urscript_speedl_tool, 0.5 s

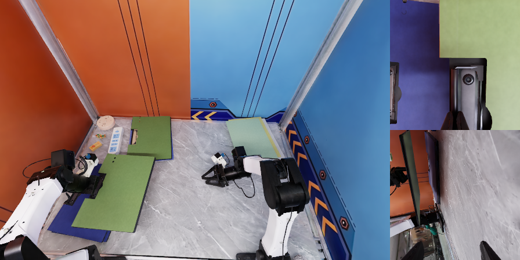R 61 767 367, -93 34 -10, 34 94 3, 55. L -409 722 318, 4 94 34, 100 -1 -9, 6. Camera 835, 1 76 65, 100 -1 0

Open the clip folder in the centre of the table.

speedl(in_tool([0.000, 0.000, 0.000, 0.00, 0.00, 0.00]), a=5) # right
rq_move(104) # right
speedl(in_tool([-0.021, 0.228, 0.031, 0.04, 0.02, -0.13]), a=5) # left
rq_move(255) # left
